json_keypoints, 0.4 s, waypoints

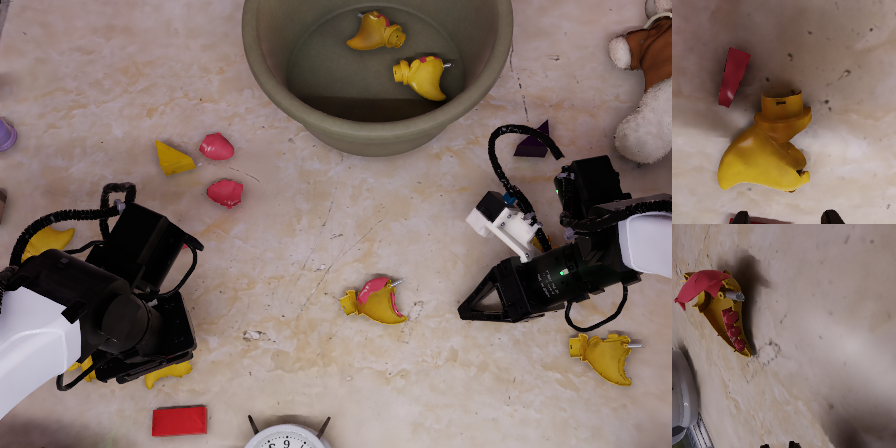R 229 -123 32, -17 76 -62, 29 -57 -77, 10. L 172 227 57, 3 -4 -100, 35 -94 5, 35. Camera -7 -1 850, 39 4 -92, 2 -100 -4
{"right": {"points": [249.8, -214.2, 107.3, 225.0, -114.1, 44.1, 233.6, -131.1, 20.9]}, "left": {"points": [167.8, 231.2, 176.8, 181.5, 201.4, 58.2, 162.4, 252.5, 55.7]}}

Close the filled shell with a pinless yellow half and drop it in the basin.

{"right": {"points": [260.9, -207.9, 117.0, 239.9, -103.7, 59.4, 249.7, -118.8, 36.1]}, "left": {"points": [161.8, 235.5, 169.2, 170.1, 209.1, 49.2, 150.4, 260.3, 49.1]}}
